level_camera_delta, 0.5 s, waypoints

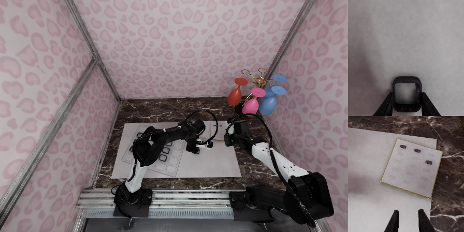R 281 780 422, -10 81 58, 99 0 17, 27. L 92 865 385, 25 96 -7, -21 -2 -98, 38. Camera 887, -4 79 61, 100 5 0

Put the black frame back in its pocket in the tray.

R500500500500500500503 L497481500500500500462
